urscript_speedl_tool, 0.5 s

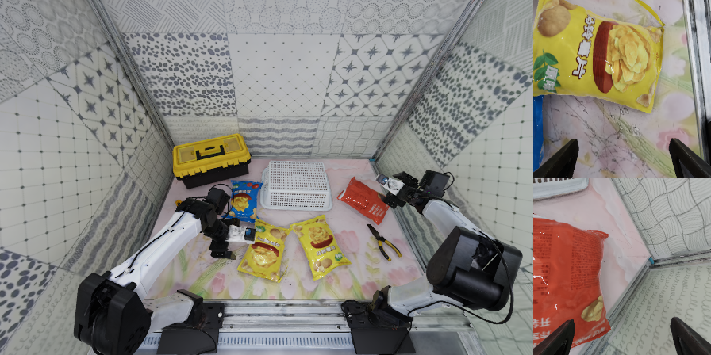R 511 639 469, -4 62 79, 51 -67 55, 88. L -109 668 236, 39 92 -6, -14 -1 -99, 86. Camera 799, 0 78 63, 100 0 0

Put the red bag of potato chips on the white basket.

speedl(in_tool([-0.074, -0.032, -0.030, -0.18, 0.13, -0.51]), a=5) # right
rq_move(8) # right
speedl(in_tool([0.000, 0.000, 0.000, 0.00, 0.00, 0.00]), a=5) # left
rq_move(21) # left
